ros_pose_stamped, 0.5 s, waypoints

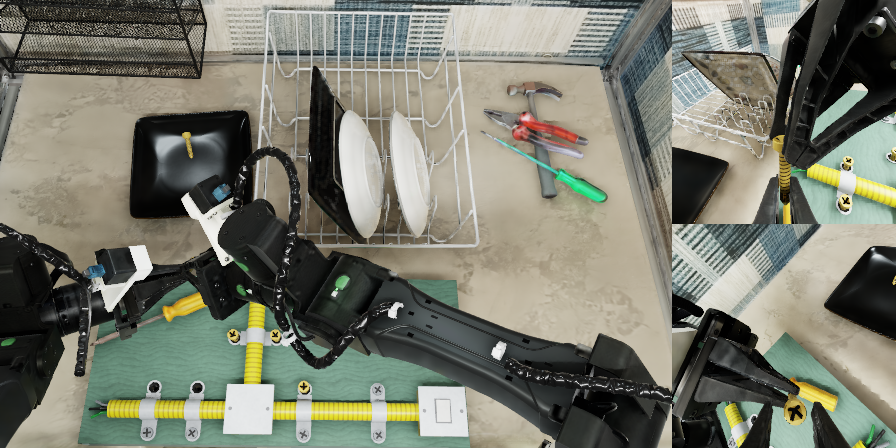R 268 140 209, 35 73 -58, 65 -64 -41, 29. L 265 172 180, 39 -89 -23, -92 -38 -10, 7. Camera 14 -6 881, 42 -3 -91, -3 -100 2
right_pose: {position: {x: 0.2678, y: 0.1402, z: 0.2089}, orientation: {x: -0.850, y: -0.262, z: -0.311, w: 0.334}}
right_gripper: {position: 0.0285}
left_pose: {position: {x: 0.2651, y: 0.1717, z: 0.1799}, orientation: {x: 0.635, y: -0.462, z: 0.534, w: 0.313}}
left_gripper: {position: 0.0068}

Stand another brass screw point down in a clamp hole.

right_pose: {position: {x: 0.2713, y: 0.1424, z: 0.2067}, orientation: {x: -0.849, y: -0.260, z: -0.313, w: 0.338}}
right_gripper: {position: 0.0287}
left_pose: {position: {x: 0.2651, y: 0.1710, z: 0.1795}, orientation: {x: 0.637, y: -0.462, z: 0.533, w: 0.312}}
left_gripper: {position: 0.0000}
